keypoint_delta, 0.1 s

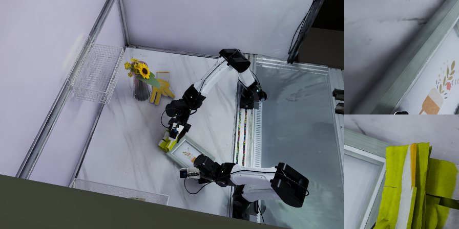R 10 1225 662, -30 81 -50, -91 -10 39, 32. L 104 1239 514, -41 78 47, -5 -54 84, 0. Camera 1264, 0 84 55, 100 0 0

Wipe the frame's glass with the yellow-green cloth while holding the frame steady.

R505500498494499502503499499 L507499494499500498499500498
